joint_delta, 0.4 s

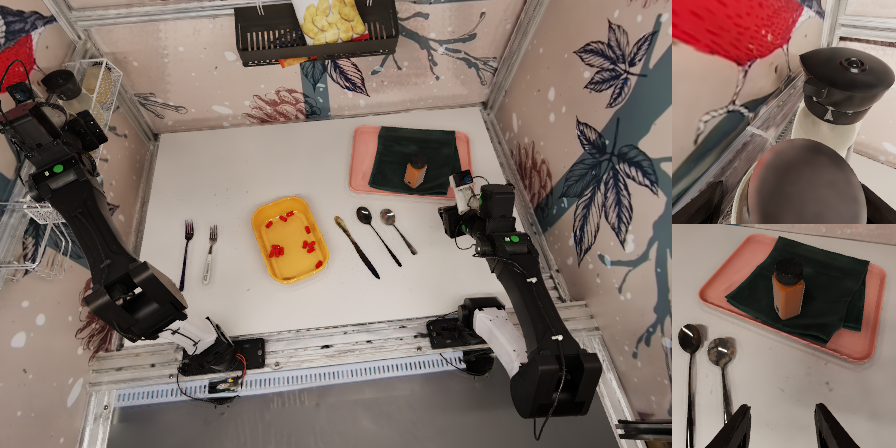R joints -3 45 33 -29 -11 -10, 269 -286 153, 75 16 -65, 21 -98 0, 41. L joints 32 89 97 -27 5 1, 417 542 386, 83 43 -35, 46 -89 0, 84. Camera -170 25 945, 47 -3 -88, -10 -99 -2

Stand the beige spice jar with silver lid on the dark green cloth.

R500500500500500500501 L500502503496500499460
